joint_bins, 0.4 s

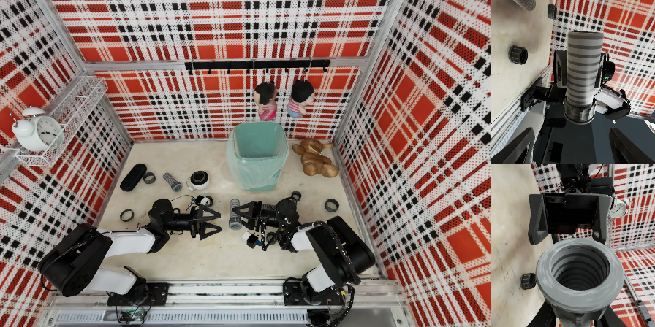R joints 27 87 16 70 -54 -80, 227 -40 169, 17 98 -1, 17 -2 98, 35. L joints -30 82 19 57 61 -96, 191 23 169, -1 -100 -5, 21 -5 98, 72. Camera -129 -86 890, 63 1 -78, 0 -100 -2

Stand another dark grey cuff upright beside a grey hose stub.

128 128 128 129 128 128 0 128 129 129 129 128 128 191
